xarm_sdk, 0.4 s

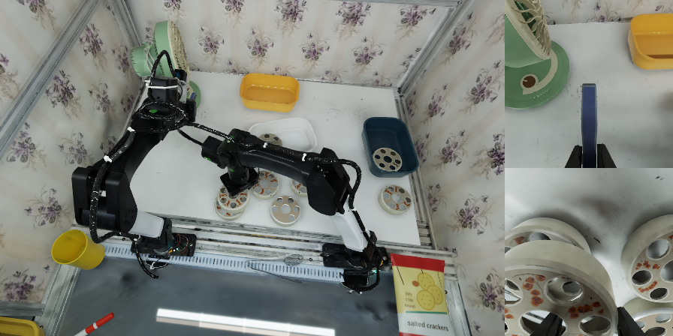R 172 66 86, -3 -5 -100, 57 -82 2, 41. L 406 257 208, 77 -9 -63, -12 -99 0, 10. Camera -196 8 894, 49 3 -87, 7 -100 0
right.set_servo_cartesian([171.9, 65.5, 85.8, 178.6, 2.8, 35.0])
right.set_gripper_position(385)
left.set_servo_cartesian([406.4, 257.0, 207.7, 179.8, -51.1, -6.8])
left.set_gripper_position(95)

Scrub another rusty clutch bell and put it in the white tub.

right.set_servo_cartesian([245.0, -41.4, 137.6, 180.0, 0.5, 48.1])
right.set_gripper_position(0)
left.set_servo_cartesian([348.0, 157.3, 203.9, 180.0, -51.2, -23.2])
left.set_gripper_position(0)
